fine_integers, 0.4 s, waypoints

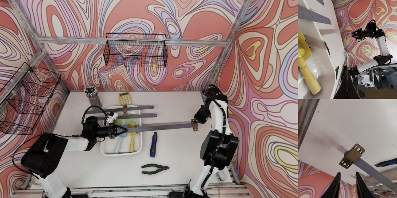R 385 -404 168, 18 8 -98, -72 69 -7, 33. L 327 29 154, 13 -99 -10, -20 -13 97, 2. Camera -77 -74 910, 64 -4 -76, -3 -100 3
38547,-40399,16757,-11621,27084,40,3256,32695,2934,15388,16785,-725,2628,156

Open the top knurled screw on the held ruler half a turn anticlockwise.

39284,-40184,16489,-11325,26888,404,3192,32695,2934,15388,16797,-707,2637,0
